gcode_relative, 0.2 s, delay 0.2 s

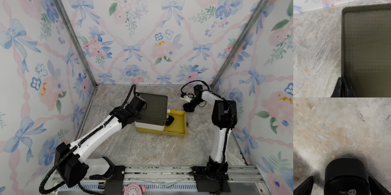R 478 -272 15, 19 22 -96, 74 -67 -1, 87. L 307 149 223, 68 -3 -73, -15 -98 -9, 5. Camera -112 85 859, 64 -1 -77, 0 -100 1

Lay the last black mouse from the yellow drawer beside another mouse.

T1 G91 G1 X-15.9 Y15.6 Z26.8 A2.2 B-1.9 C8.1 S88.0
T2 G91 G1 X0.0 Y0.0 Z0.0 A0.0 B0.0 C0.0 S0.0
